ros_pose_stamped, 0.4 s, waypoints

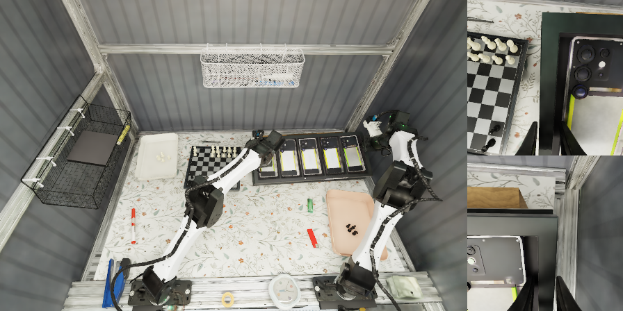R 537 -534 124, 55 2 -84, 6 -100 1, 26. L 470 -41 116, 58 4 -82, 8 -100 0, 27. Camera -120 68 883, 63 -2 -78, -2 -100 0
right_pose: {position: {x: 0.5372, y: -0.5343, z: 0.1239}, orientation: {x: -0.957, y: -0.028, z: -0.287, w: 0.003}}
right_gripper: {position: 0.0257}
left_pose: {position: {x: 0.4703, y: -0.0412, z: 0.1163}, orientation: {x: -0.952, y: -0.039, z: -0.303, w: 0.010}}
left_gripper: {position: 0.0266}

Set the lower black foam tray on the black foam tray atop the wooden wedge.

right_pose: {position: {x: 0.5253, y: -0.5342, z: 0.1162}, orientation: {x: -0.965, y: -0.029, z: -0.261, w: 0.013}}
right_gripper: {position: 0.0256}
left_pose: {position: {x: 0.4567, y: -0.0411, z: 0.1021}, orientation: {x: -0.965, y: -0.027, z: -0.261, w: 0.008}}
left_gripper: {position: 0.0260}
